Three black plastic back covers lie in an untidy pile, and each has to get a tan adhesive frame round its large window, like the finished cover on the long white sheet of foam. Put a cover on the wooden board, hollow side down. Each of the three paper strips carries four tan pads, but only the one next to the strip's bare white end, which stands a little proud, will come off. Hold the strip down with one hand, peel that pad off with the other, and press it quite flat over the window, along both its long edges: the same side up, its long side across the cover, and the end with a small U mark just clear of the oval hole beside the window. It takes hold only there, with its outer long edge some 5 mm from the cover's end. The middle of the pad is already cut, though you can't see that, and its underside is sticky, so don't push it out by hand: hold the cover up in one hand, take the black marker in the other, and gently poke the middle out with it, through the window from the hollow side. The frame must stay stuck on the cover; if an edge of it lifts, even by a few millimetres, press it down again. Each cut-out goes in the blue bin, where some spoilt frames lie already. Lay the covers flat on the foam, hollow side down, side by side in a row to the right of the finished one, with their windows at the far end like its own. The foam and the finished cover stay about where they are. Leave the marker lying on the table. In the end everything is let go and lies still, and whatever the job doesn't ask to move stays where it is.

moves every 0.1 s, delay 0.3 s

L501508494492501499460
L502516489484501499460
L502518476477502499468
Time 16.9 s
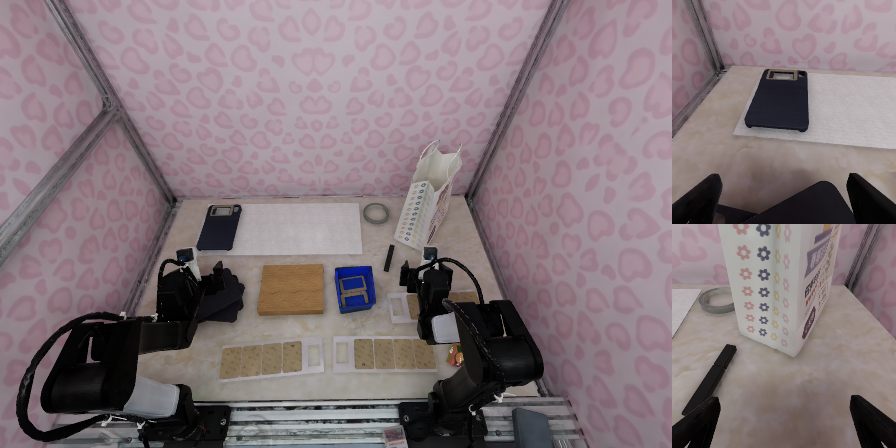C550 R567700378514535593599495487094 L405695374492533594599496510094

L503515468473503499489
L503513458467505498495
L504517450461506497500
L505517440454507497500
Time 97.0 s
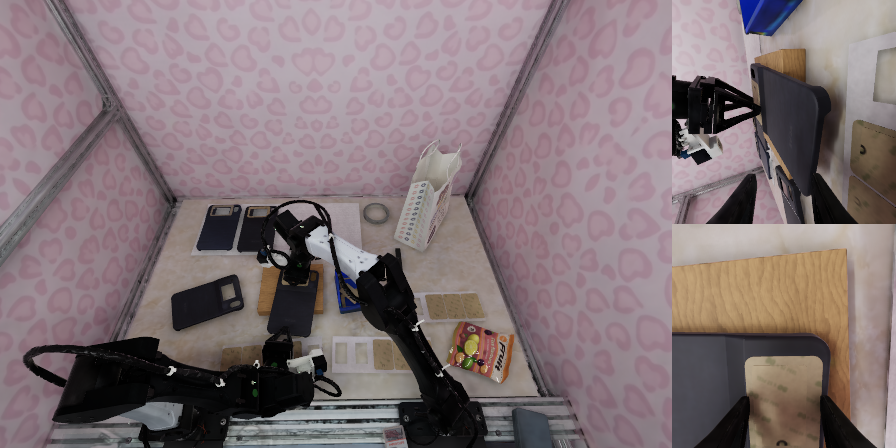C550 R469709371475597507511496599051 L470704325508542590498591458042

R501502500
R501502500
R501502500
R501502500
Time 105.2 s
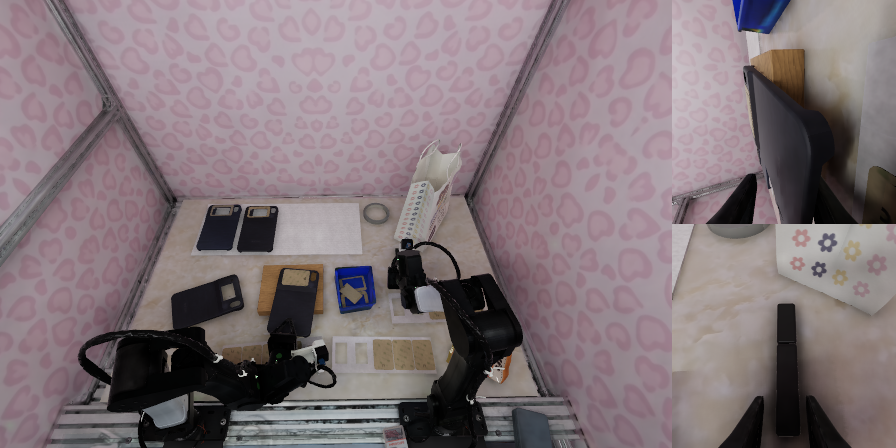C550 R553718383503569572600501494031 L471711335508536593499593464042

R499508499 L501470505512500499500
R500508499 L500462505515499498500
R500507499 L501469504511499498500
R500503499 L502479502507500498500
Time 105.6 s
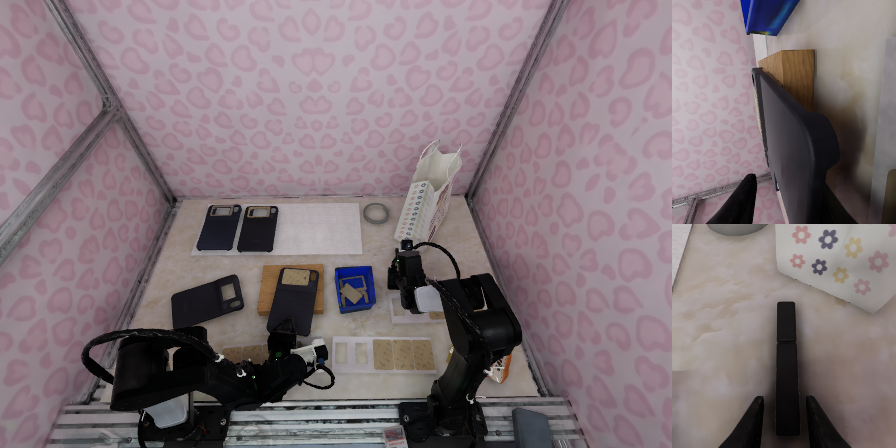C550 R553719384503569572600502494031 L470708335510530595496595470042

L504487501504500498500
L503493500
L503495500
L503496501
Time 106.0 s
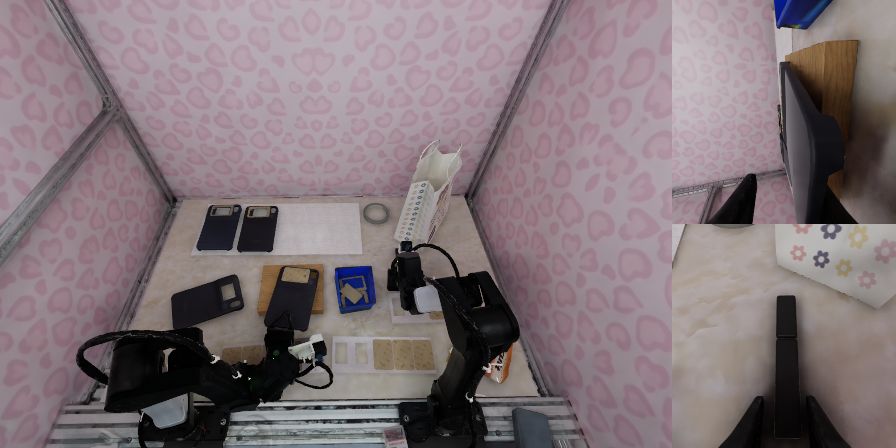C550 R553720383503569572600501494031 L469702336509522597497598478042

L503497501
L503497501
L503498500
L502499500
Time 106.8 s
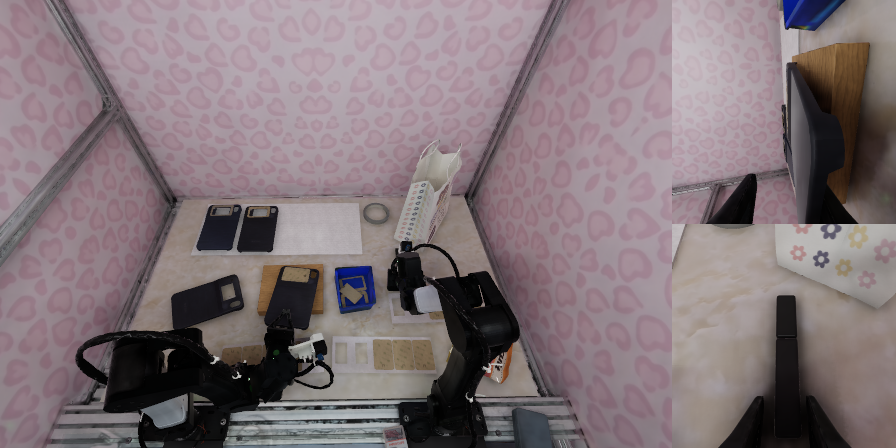C550 R553720383503569572600501494031 L470700336509520598498598480042

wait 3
R500500500500500500495 L501501500499501500495
R500500500500500500495 L501501500499501500495
R500500500500500500490 L501501500499501500490
R500500500500500500490 L501501500499501500490
R500500500500500500490 L500501500499500500490
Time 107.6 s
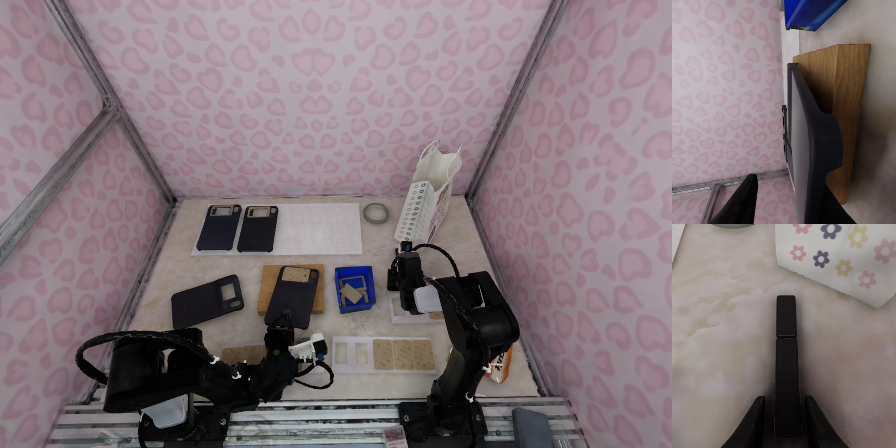C550 R553720383503569572600501494027 L470700336509520598498598480038

R500500500500500500491 L500500500500500500490
R500500500500500500492 L500499501500500499490
R500500500500500500495 L500498501500500499490
R500501500500500500495 L500498501500500499491
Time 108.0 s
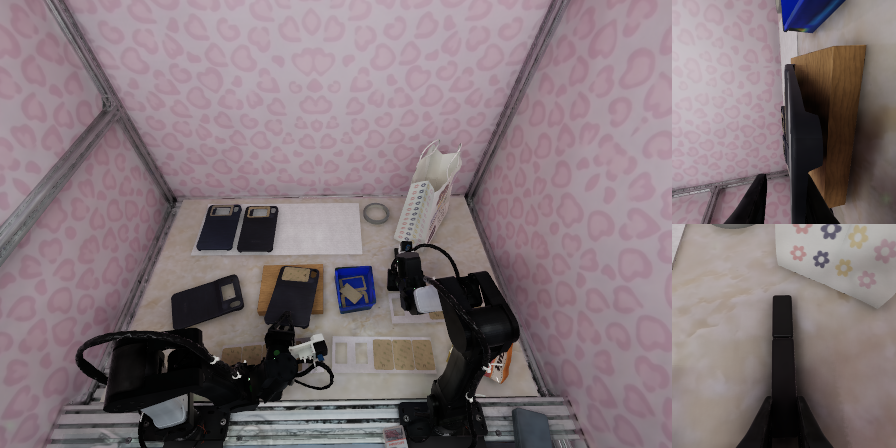C550 R553720383503569572600501494016 L470701336510521597497598479023

R500500500500500500505 L500498501500499499493
L500498501500499499494
L500498501500499499495
L500498501501499499495
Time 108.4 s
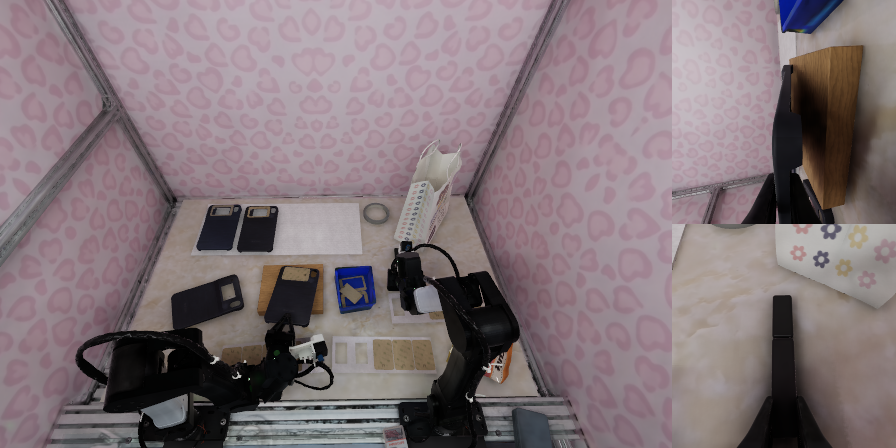C550 R553720383503569572600501494016 L470701336510521597497598479010

L500498500501500499495
L501498500501500499495
L499500500499499500505
L497502499497498502500
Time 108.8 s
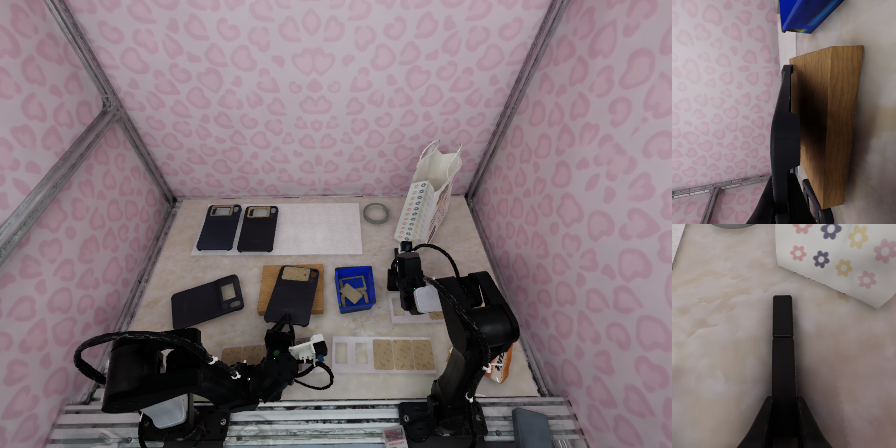C550 R553720383503569572600501494016 L470701336510521597497598479008

L496493499497499506500
L494485499498499510500
L496473499497499496500
L500465498495499481500
L507462498490498458500
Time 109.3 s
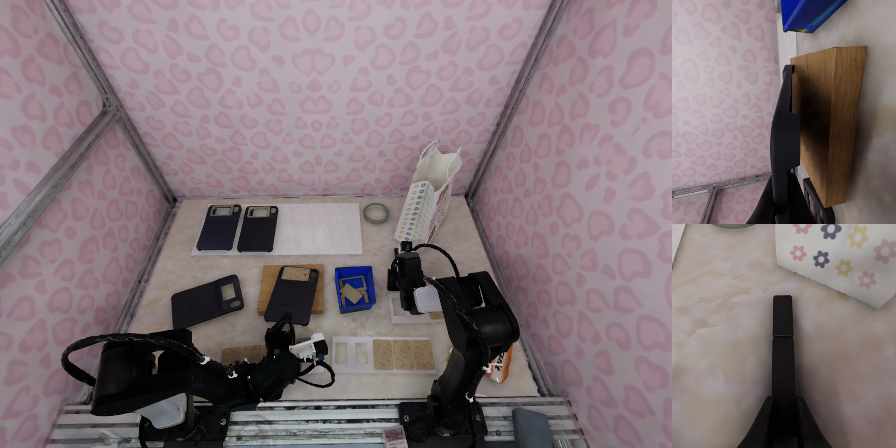C550 R553720383503569572600501494016 L470698336509523597497597477008

L515463498486498442500
L520469499480497432500
L522473499477497427500
L523478499474496424500
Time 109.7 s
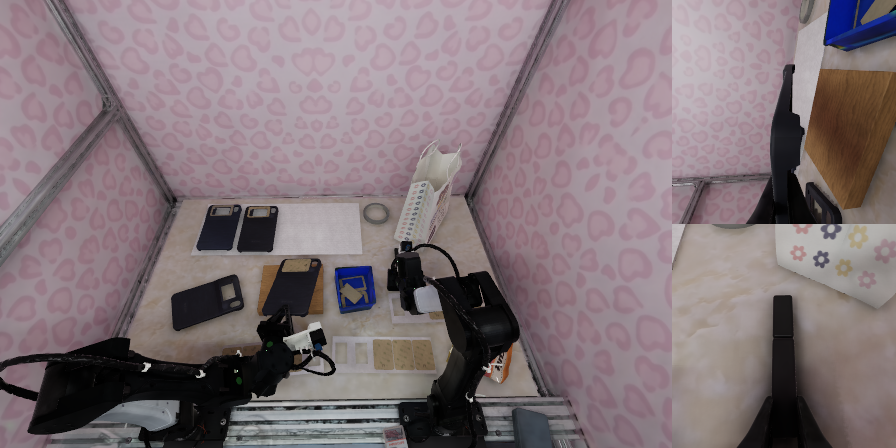C550 R553720383503569572600501494016 L472682336516522596532591473008

L525480500473496422500
R501499498497500499500 L526487500470496421500
R502497496495501499500 L526492499469497421500
R500488489490499498500 L526498499467497421500
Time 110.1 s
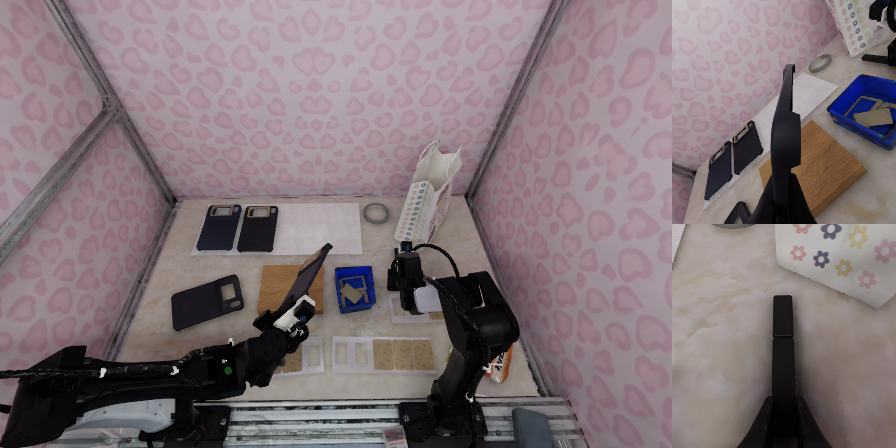C550 R553720383503569572600501494016 L478672336530525592584539462008

R499478481486497498500 L528502500466497420500
R492469468479489494500 L528512500463498422500
R484464459475481492500 L527523498460499425500
R475458447469472490500 L525529497458500427500
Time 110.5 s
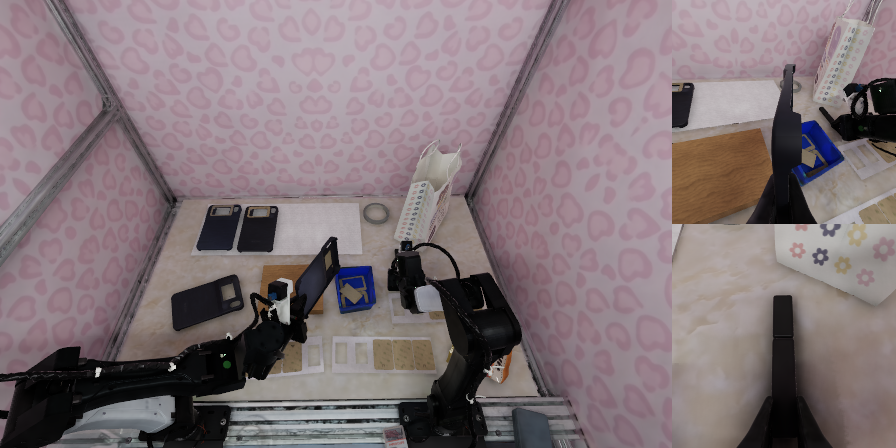C550 R553718381504573568600500494016 L484670337543523587586460468008

R470457436464467489500 L525527497457499428500
R471452430460466488500 L520525499466499442500
R473447428457466488500 L516521500475500456500
R475445422451463486500 L509514501490501475500
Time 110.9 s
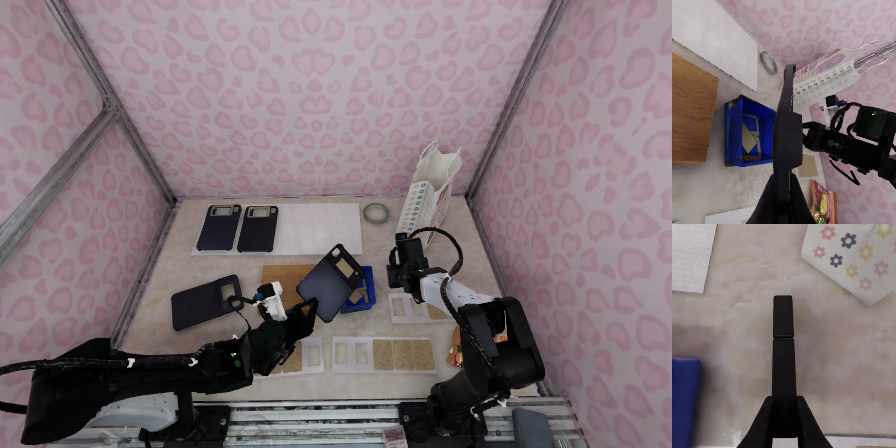C550 R547703373498585552599493515016 L489682338554525580541409501008

R476448416446460483500 L503510501500502489500
R469468442461466487500 L500508499503502497500
R464482470478474493500 L498509499502502500500
R478491482489485497500 L498505499
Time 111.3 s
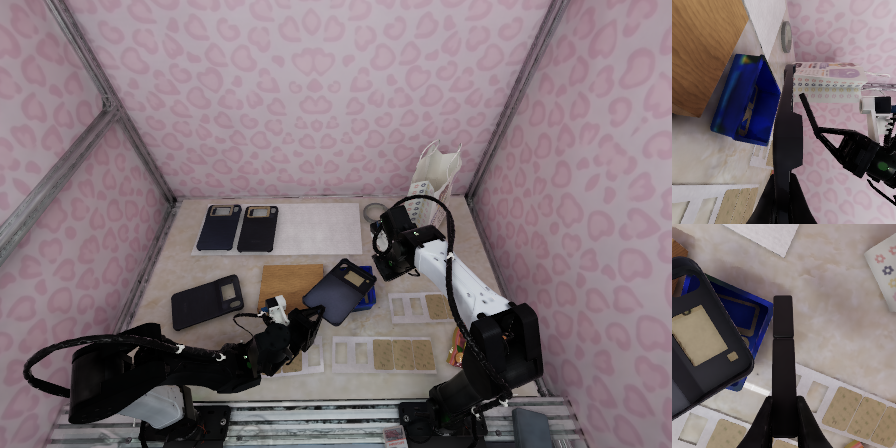C550 R534682362496597522586492551016 L492691338559524577513403521008

R492494488493493498500 L498504499
R501495488495497499500 L499503499
R503495489495498499500 L499503499
R502495490496498499500 L498503499
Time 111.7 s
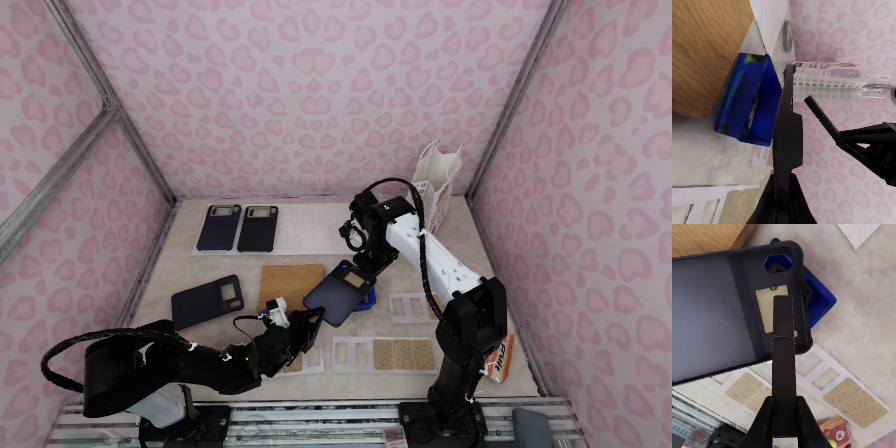C550 R524679358498600507573497568016 L492693338559524577512403520008

R502495490496498499500 L498504499
R501496492496499499500 L499503499
R500497494497499500500
R500499496
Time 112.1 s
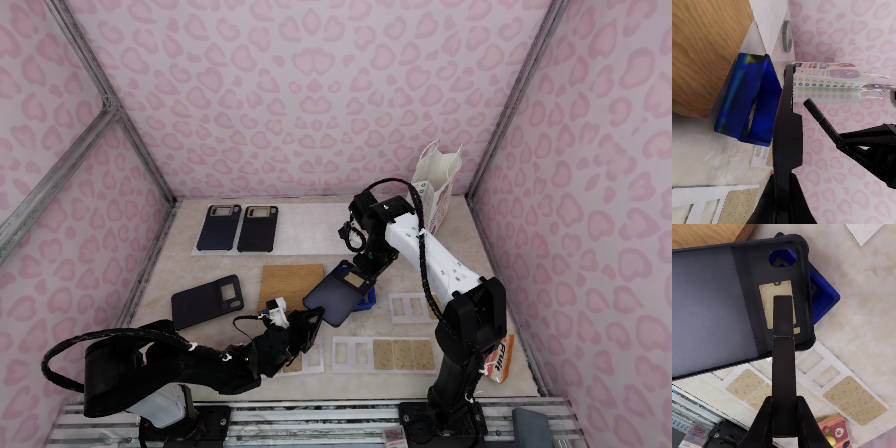C550 R525679357498600506573497569016 L491693338559523577512403520008

R500501497
hold
hold
hold
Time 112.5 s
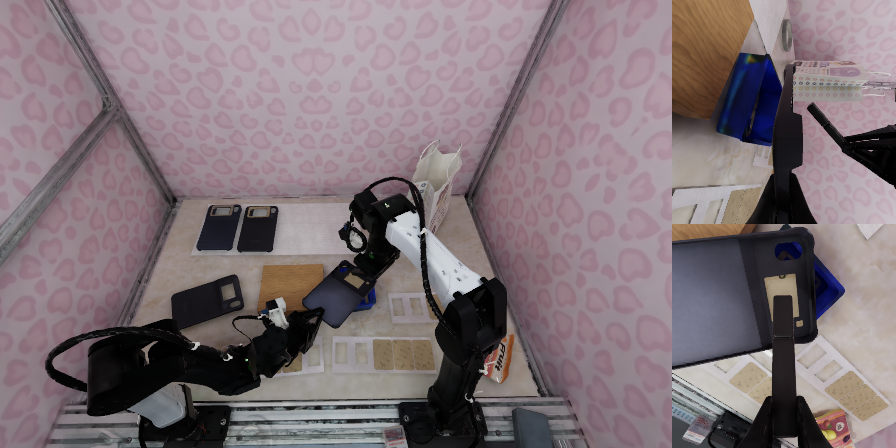C550 R525677355499600503572499570016 L491693338560523577513403519008

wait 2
R499503502
R498505504502499500500
R498512506
R498519508503498501500
R500523505
R501522503502500500500
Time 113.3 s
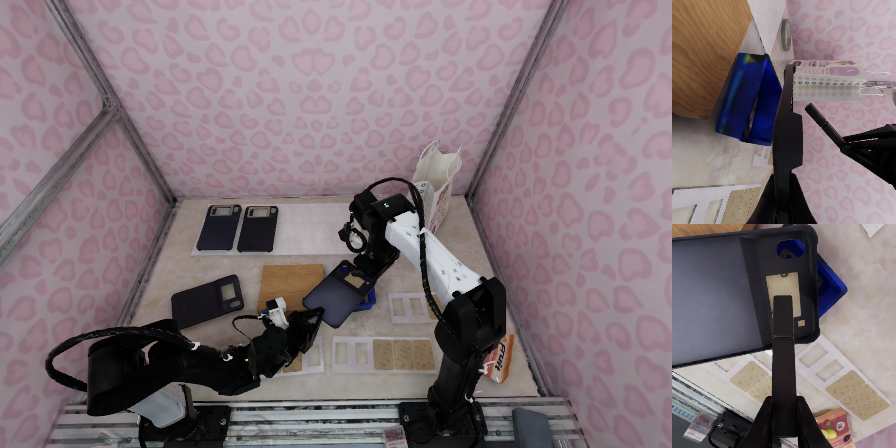C550 R525678355498600503572499570016 L491693338560523577513403518008

R501516503
R500512503503501501500
R502510501502501501500
R504510498501501500500
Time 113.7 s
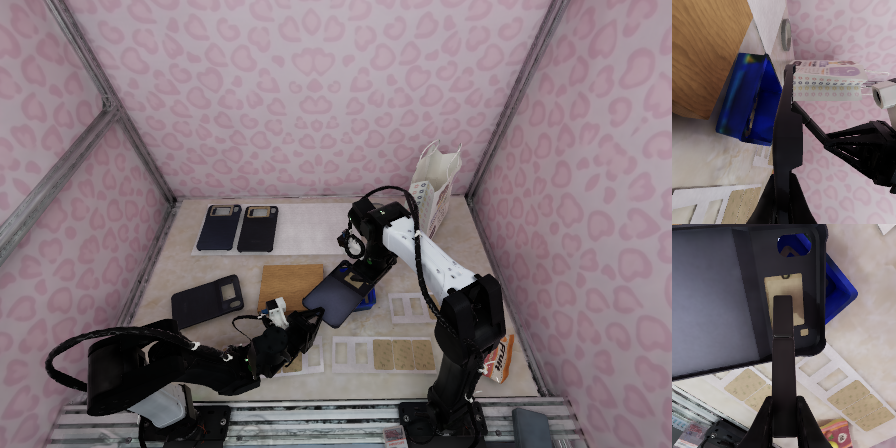C550 R525686355499600502570499571016 L491693338560523577513403518008

R503507499
R502504500
R503498499501501500500
R505495495499501499500
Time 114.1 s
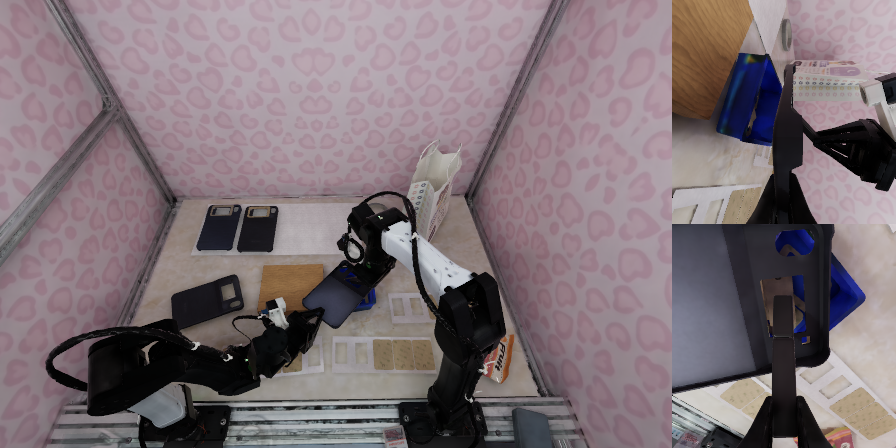C550 R525690355499600502570499571016 L491693338560523577513403518008

R508483490496501498500
R510472485494501496500
R505465495499501499500
R500468504504501501500
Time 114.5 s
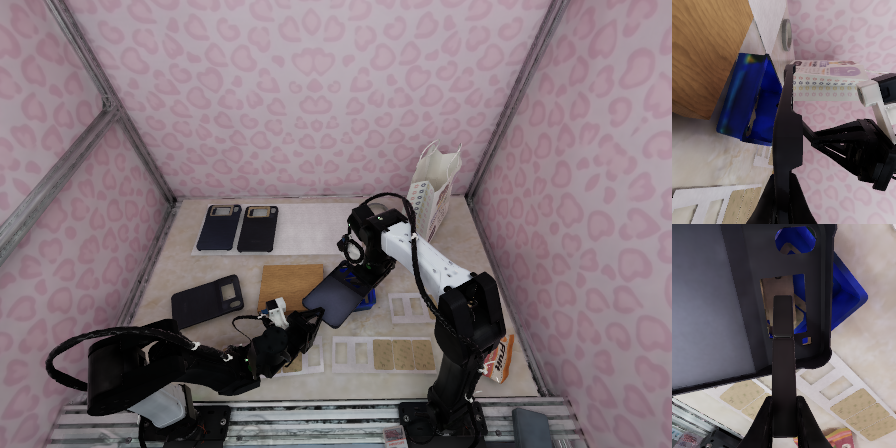C550 R525689354500600501570500571016 L491693338560523577513403518008

R500482504503501501500
R501491502
R502496499
R502497499
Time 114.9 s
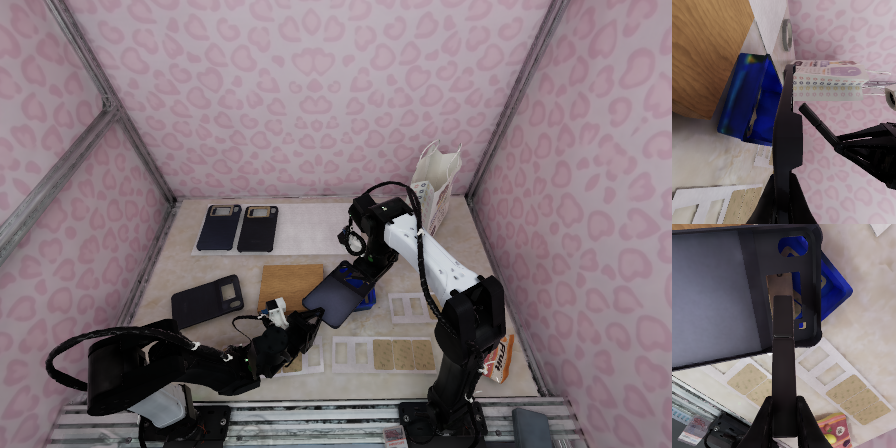C550 R524679355498600503571499571016 L491693338560523577514403519008

R502497500
R502497501
R501497501
R501498501
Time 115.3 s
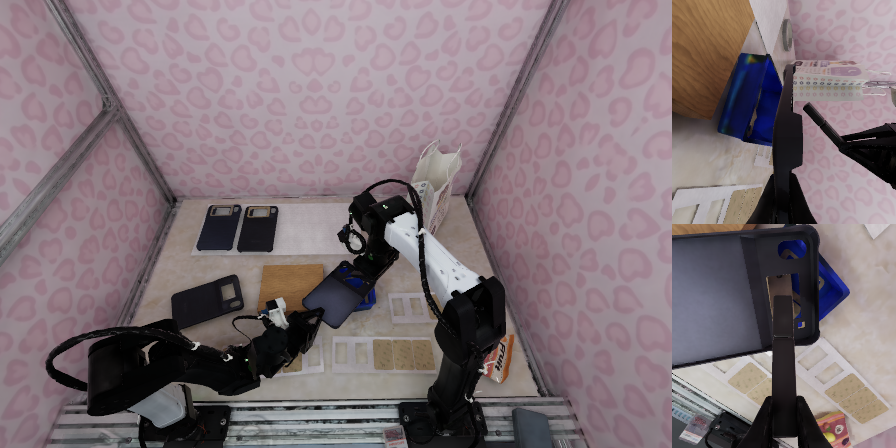C550 R525679355499600503571499571016 L491693338560523577514403519008

R501499501
hold
hold
hold
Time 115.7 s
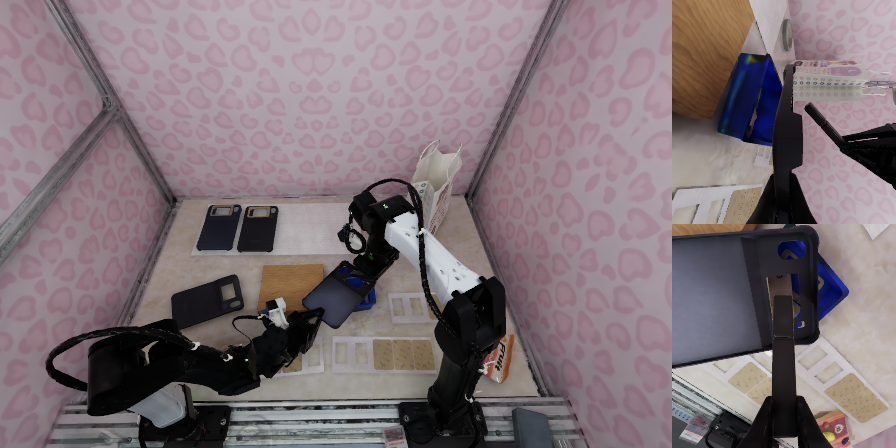C550 R525679355499600503571499571016 L491693338560523577514403519008

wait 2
R502495503503501501500
R502490505506502502500
R509484523518512508500 L500502500499499501500
R516478541530522513500 L500504499497499502500
R527492560539532518500 L497500500498500507500
R530507573544537520500 L495493501501501510500
R530528573543536520500 L492477515516504527500
R528535572543533519500 L490466529530507544500
R529535566542532518500 L484463543539510560500
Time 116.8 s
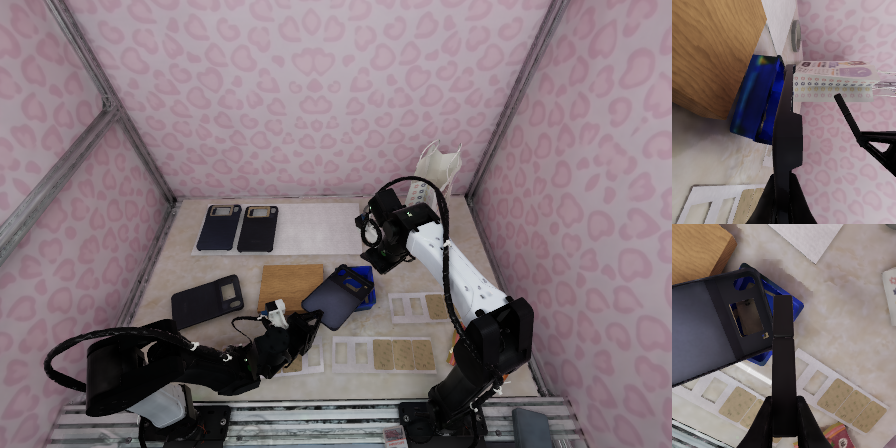C550 R534677364491594532587492548016 L490696337558529576519404522008

R530529564542532517500 L479465547543512570500
R528525557538528515500 L478476550540512575500
R525528551532524512500 L480483551537511576500
R517529535523516508500 L482493551533511576500
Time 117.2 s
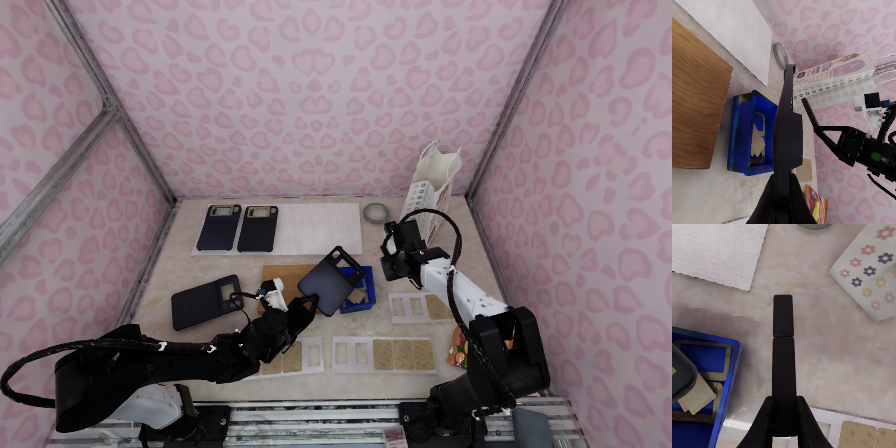C550 R546699376496582557599495514016 L486684349550528582558419493008

R509527523517509504500 L483503552529511577500
R503516513513504502500 L481512553525511578500
R502511507510501501500 L480513555523511578500
R502506503507501500500 L479512554521513580500
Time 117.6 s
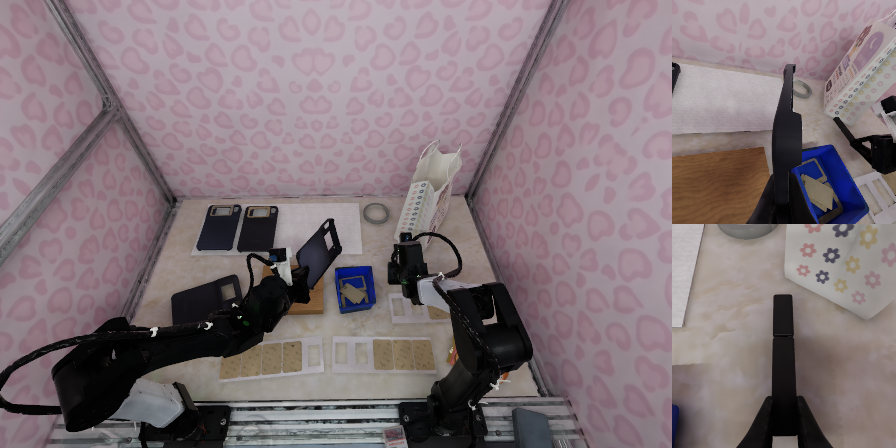C550 R552715383503573568600501495016 L480680365537531588593481468008

R502505500504501500500 L477512552518514583500
R502502500504501500500 L477511555517515585500
R502501500503501500500 L477511559516515587500
R502501500503501500500 L480511556510510570500
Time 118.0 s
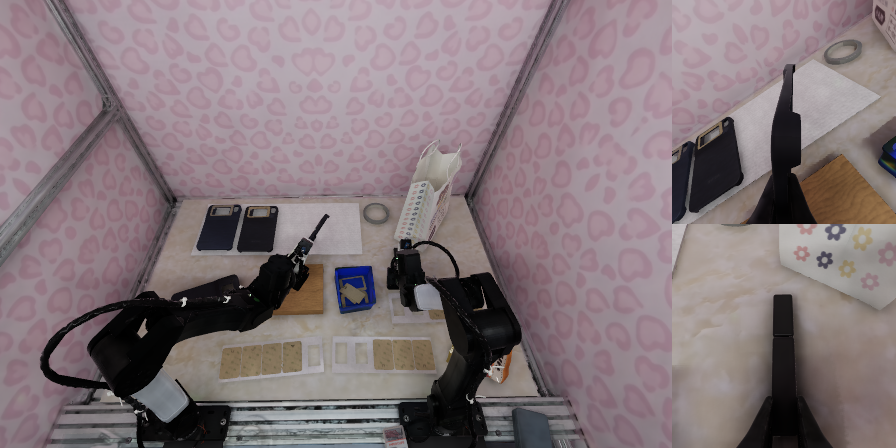C550 R552719383503571570600501495016 L475687379523538590579546460008

R502501501503501500500 L483507552506506551500
R502501501503501500500 L490496534505503530500
R502501501503501500500 L494493519503501517500
R502501501503501500500 L497493507502500509500
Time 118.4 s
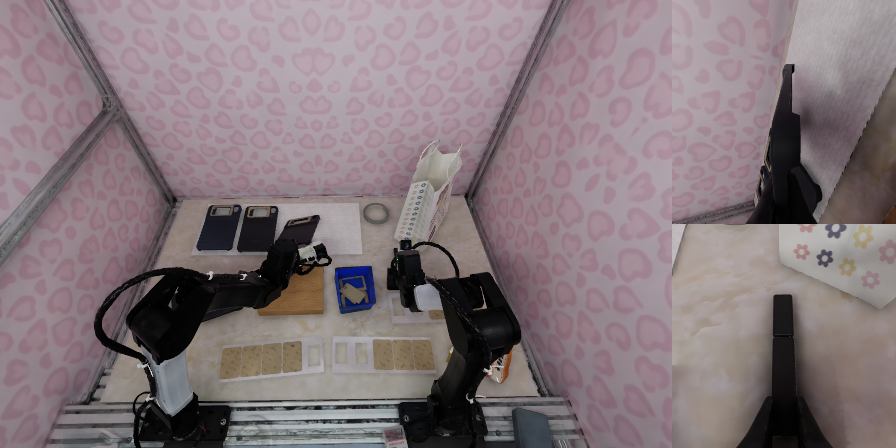C550 R552720383503571570600501495016 L468697398505541591514590459008

R502500501 L499493505502499504500
R502500501 L499493505502499502500
L499493505502499501500
L500494504
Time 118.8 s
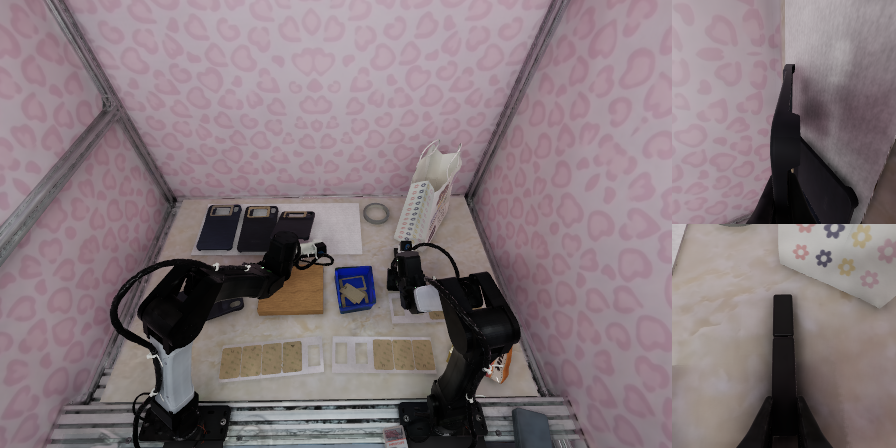C550 R552720383503570572600501494016 L467697401502540591501591460008

L500497503
hold
hold
hold
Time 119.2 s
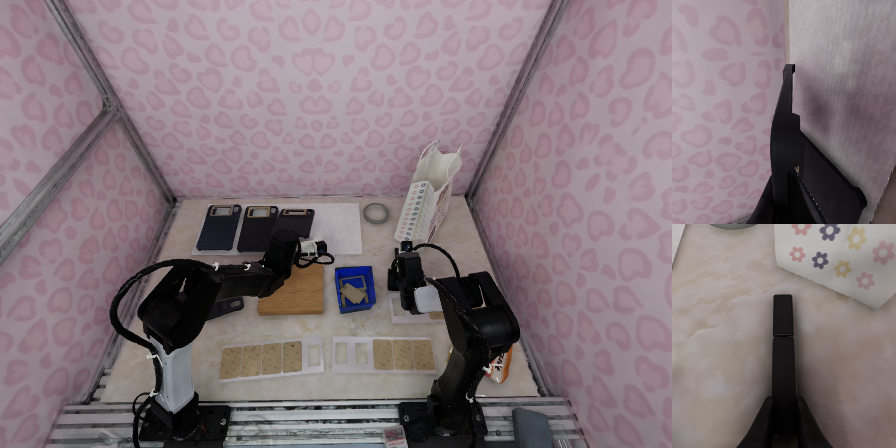C550 R553720383503569572600501494016 L467695403501539592500592461008

hold
hold
hold
R500500500500500500515 L500502502500500500507
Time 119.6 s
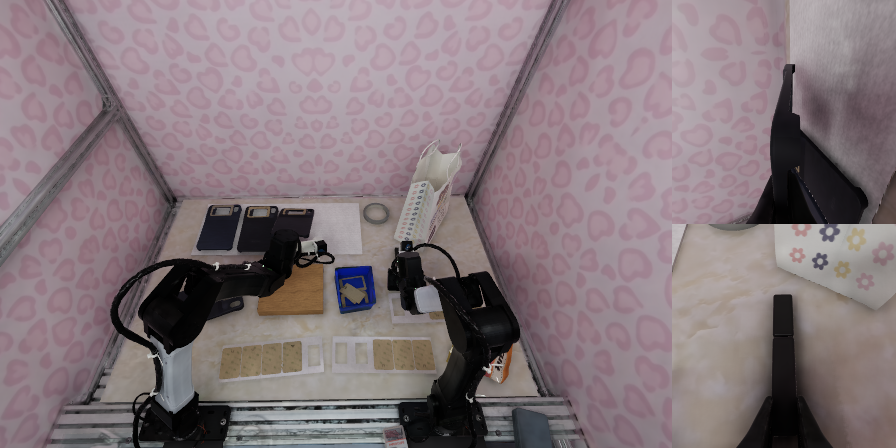C550 R553720383503569572600501494016 L467695403501539592500592461008

R499500500500500500515 L499505504
R500499499499500500510 L500508516
R500498498497500499500 L501509526501502500500
R500489492496500499500 L501506530502502499500
R501480487495500499500 L502504527502502498500
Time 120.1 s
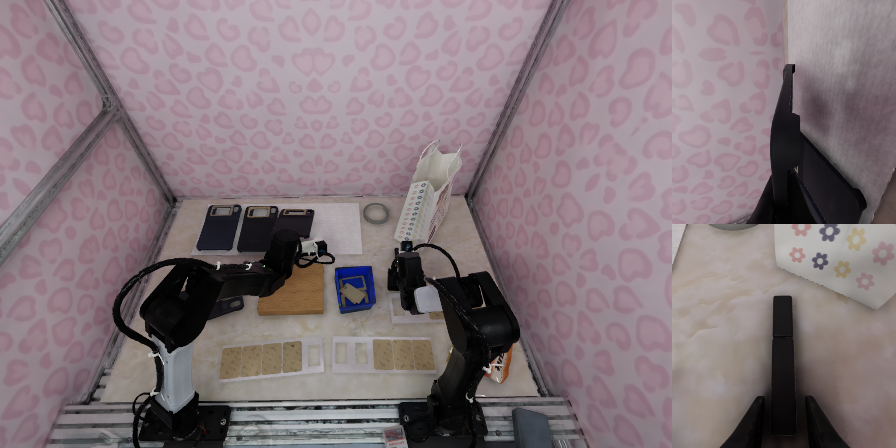C550 R553720383503569572600501494030 L467697404501540592499592460008

R501470481494500499500 L503503516502502498500
R501464479494500498500 L503505508500501499500
R499464489499500499500 L502504502
R496465500504499500500 L502503501
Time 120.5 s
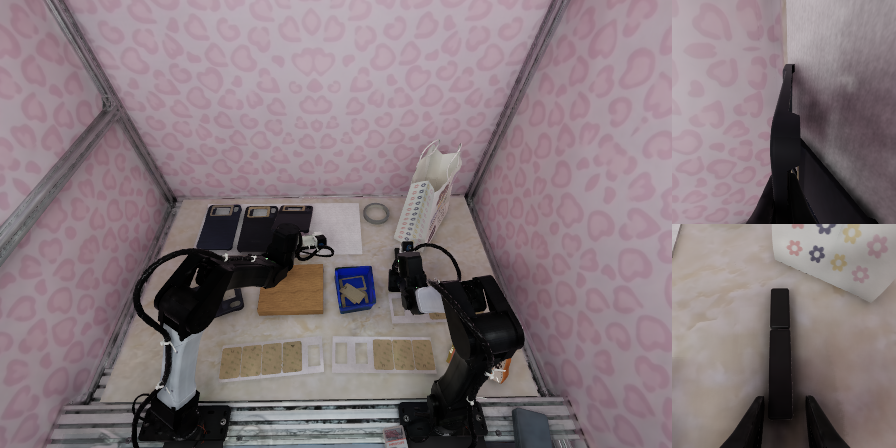C550 R553716380504571570600501493030 L466700413499539592500592461008

R495475505504499501500 L502503500
R495482505503499501500 L502503500
R495485505 L502503500
R495485505503499500500 L502503500
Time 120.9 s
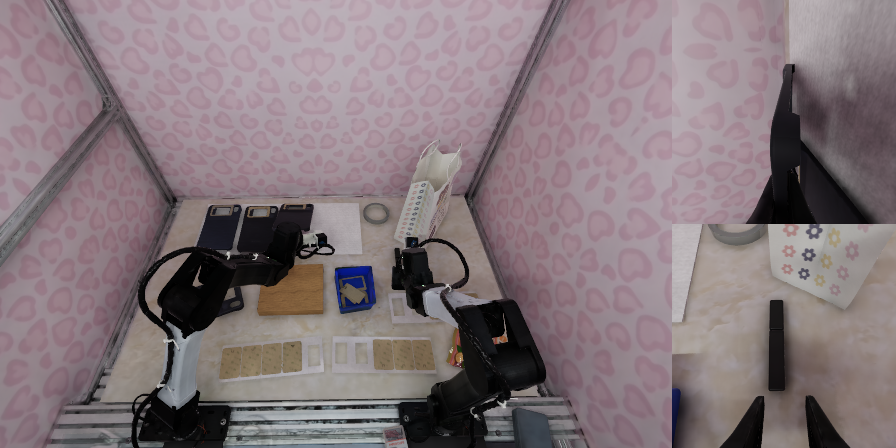C550 R554708377505571570600501493030 L466700413499539592500592461008

R495484506503499500500 L501503499
R495484506503499500500 L501503499
R496486506503499500500 L501503499
R498491503 L501503499
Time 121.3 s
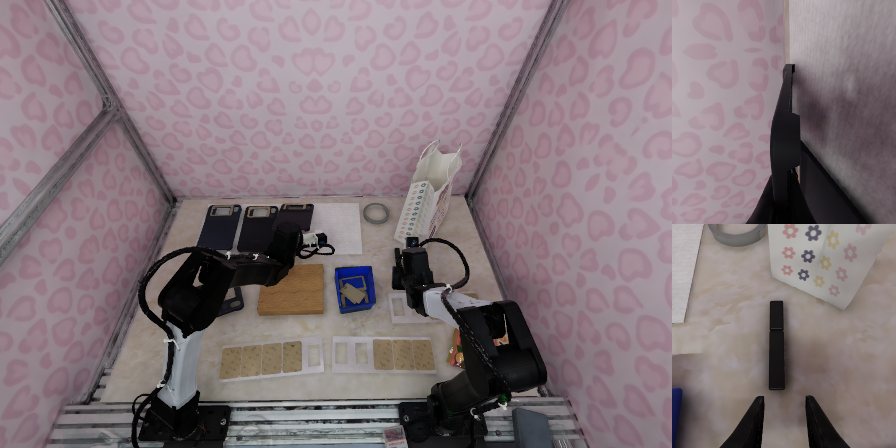C550 R554708377505571570600500493030 L466700413499539592500592461008

L501503499
L501503499
L501503499
L501503499
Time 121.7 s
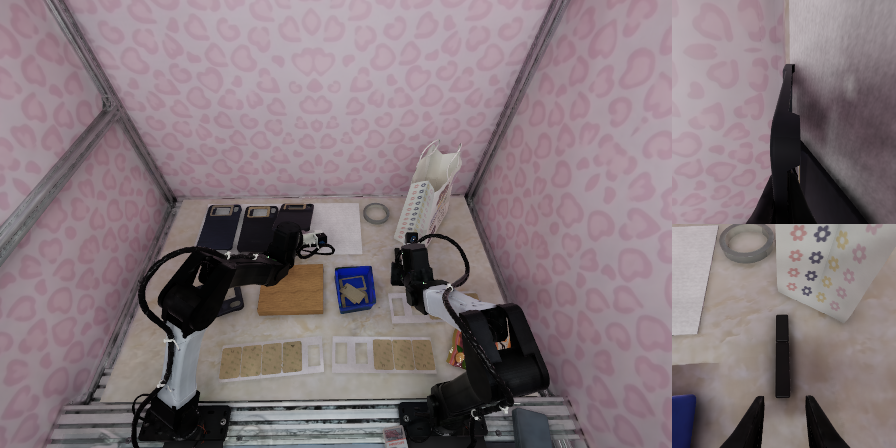C550 R553704379504569572600501493030 L466700413500539592500592461008

L501503499
L501505498498501500537
L500507497496500500537
L498512496492499501522
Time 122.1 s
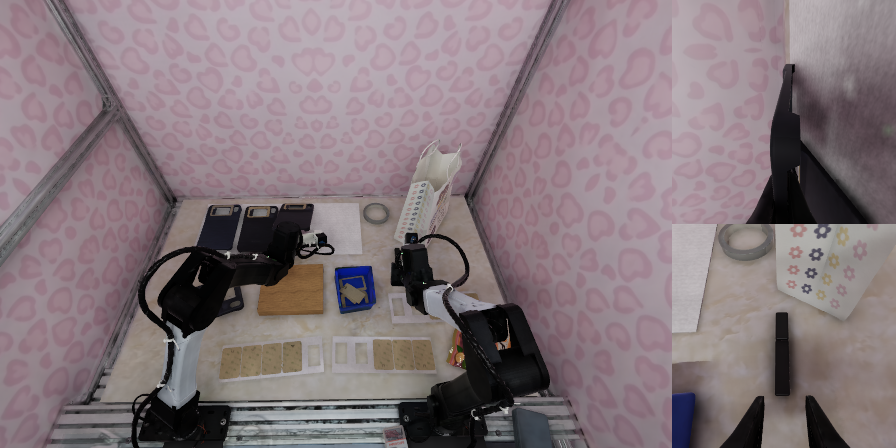C550 R553704379504569572600501493030 L466700413500539592500592461008

L495515495489497502500
L494521490482497502500
L493527485475497502500
L491531480469497502500
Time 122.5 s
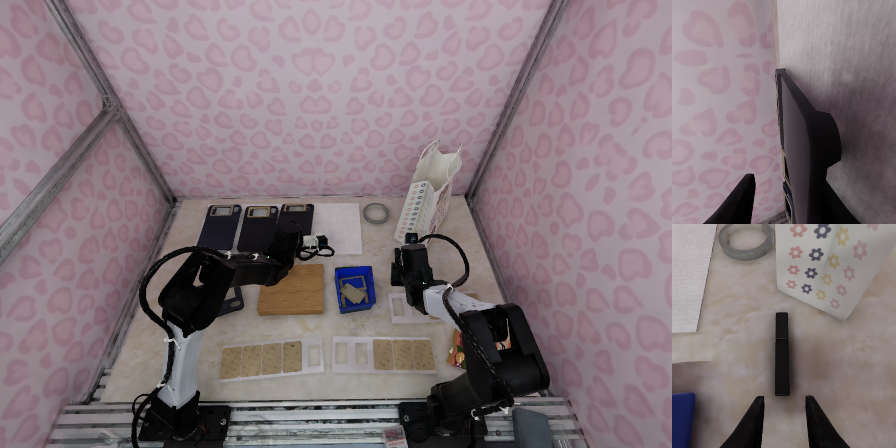C550 R553704379504569572600501493030 L467704412502545589498589455044

L489534476465497502500
L489533476465497502500
L489533476465498502500
L491526480471498502500
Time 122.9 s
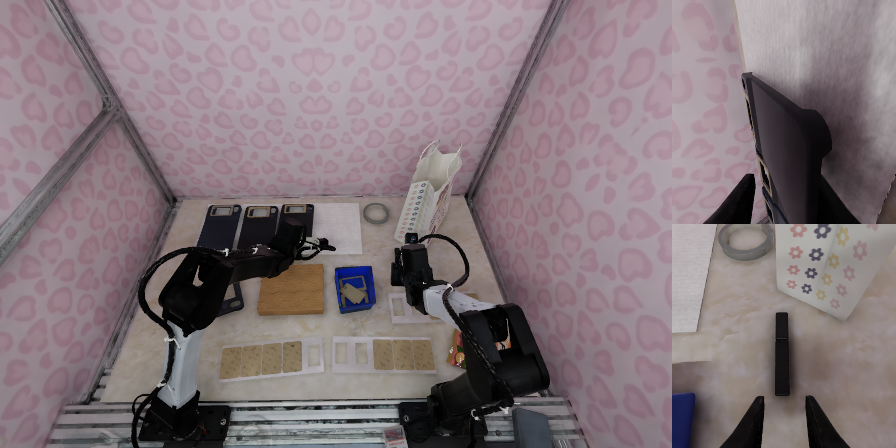C550 R553704379504569572600501493030 L468709410502564577498577436044

L492518483476498502500
L493506486484497502500
L494497489490496503500
L493488491495496503500
